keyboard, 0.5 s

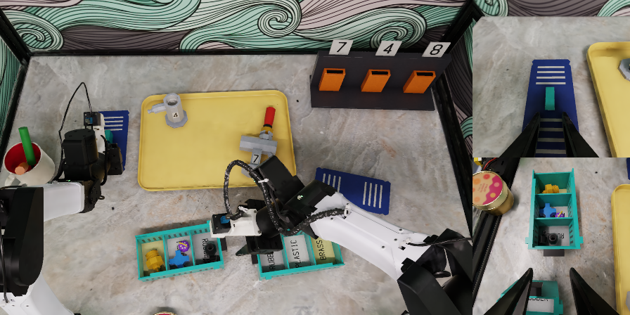R 8 827 207, -59 80 -13, -18 3 98, 56. L -310 880 443, -4 66 75, 100 0 5, 35. Camera 901, 0 90 43, 100 0 0

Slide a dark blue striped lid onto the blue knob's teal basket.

R> a11 f16 s2 x1 L> f14 w10
